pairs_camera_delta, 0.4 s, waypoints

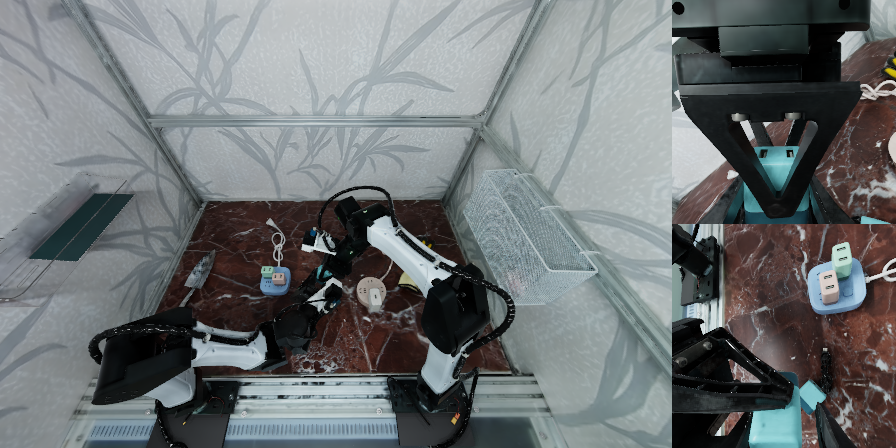R -35 137 673, -61 64 47, 9 -53 84, 41. L -42 149 667, 26 -71 65, 78 56 30, 40. Camera 797, 0 -64 -77

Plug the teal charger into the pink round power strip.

R: position x=+0 y=-1 z=-7 rotation rx=+1.5 ry=+0.2 rz=+0.6 grip=-41 | L: position x=+0 y=+0 z=+0 grip=-40
